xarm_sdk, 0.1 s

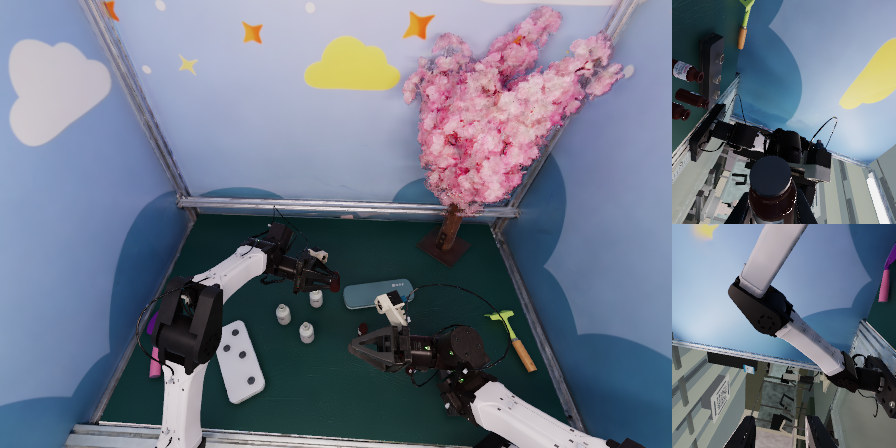R 172 -41 279, 4 99 12, 13 12 -98, 31. L 369 6 196, -29 -95 -7, 35 -18 92, 25. Camera -56 -1 860, 68 0 -73, -1 -100 0
right.set_servo_cartesian([171.6, -40.7, 279.5, -82.8, -7.3, -3.5])
right.set_gripper_position(287)
left.set_servo_cartesian([368.6, 6.1, 195.8, 94.4, 22.7, -15.3])
left.set_gripper_position(228)

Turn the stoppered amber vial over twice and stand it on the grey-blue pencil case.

right.set_servo_cartesian([171.5, -40.8, 279.6, -82.8, -7.3, -3.5])
right.set_gripper_position(292)
left.set_servo_cartesian([365.5, 6.6, 205.9, 94.4, -11.5, -17.8])
left.set_gripper_position(4)
